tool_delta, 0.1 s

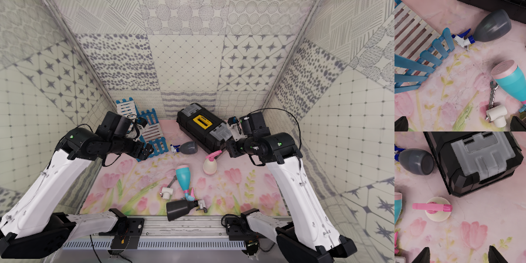R 161 482 315, -17 83 53, 94 -4 35, 53. L -241 489 315, 20 84 50, 90 4 -43, 94. Camera 802, 0 77 64, 100 0 0

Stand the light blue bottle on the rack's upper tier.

R507495515508497458497 L492525522493489539500
